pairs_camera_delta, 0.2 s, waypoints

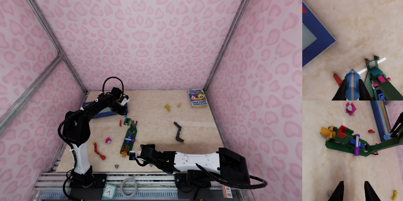R -55 292 762, -54 -3 84, 8 -100 2, 33. L -200 98 951, 29 47 83, 88 20 -43, 19. Camera 884, -2 -64 -77

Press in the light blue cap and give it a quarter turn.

R: position x=-15 y=-3 z=-17 rotation rx=+6.2 ry=-4.5 rz=+10.6 grip=+9 | L: position x=-26 y=+15 z=-41 rotation rx=-6.8 ry=+1.9 rz=-8.3 grip=-19
